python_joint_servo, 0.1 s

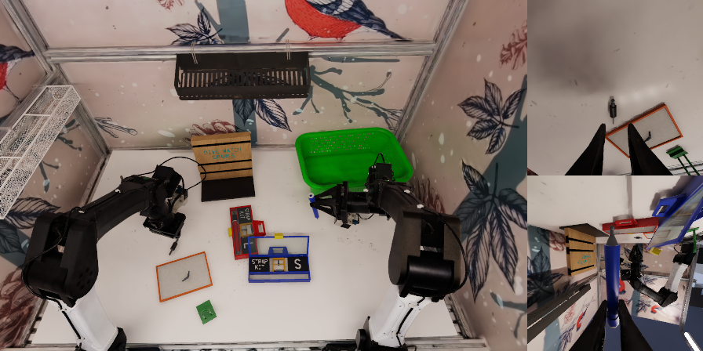R joints -10 102 66 -38 -74 104, 364 -204 170, 23 93 -28, -97 23 -2, 13. L joints -15 104 73 -55 1 3, 329 215 67, 5 -3 -100, -31 -95 1, 28. Camera -116 -58 876, 63 0 -77, -2 -100 -1
right.servo_j([-0.170, 1.789, 1.153, -0.663, -1.284, 1.820])
right.gripper.move(0.013)
left.servo_j([-0.263, 1.819, 1.276, -0.961, 0.012, 0.058])
left.gripper.move(0.028)

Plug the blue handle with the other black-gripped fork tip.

right.gripper.move(0.000)
left.servo_j([-0.254, 1.829, 1.231, -0.964, -0.001, 0.058])
left.gripper.move(0.030)
